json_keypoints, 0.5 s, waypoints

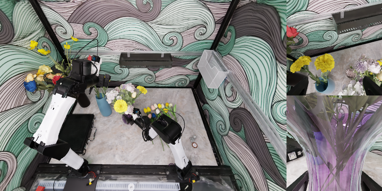R 369 55 126, 67 74 4, 74 -67 1, 80. L 407 178 439, 87 -15 -48, -22 -97 -10, 87. Camera -128 -65 886, 66 1 -75, 1 -100 0
{"right": {"points": [288.8, -33.4, 121.0, 332.3, 89.0, 126.0, 406.6, 21.5, 126.6]}, "left": {"points": [303.3, 195.4, 496.1, 395.7, 126.1, 433.7, 418.9, 229.8, 444.1]}}

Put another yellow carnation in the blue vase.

{"right": {"points": [288.7, -33.6, 121.1, 339.6, 82.1, 126.0, 399.0, 28.2, 126.5]}, "left": {"points": [265.6, 107.4, 472.8, 318.0, 23.0, 384.6, 381.2, 115.0, 407.7]}}
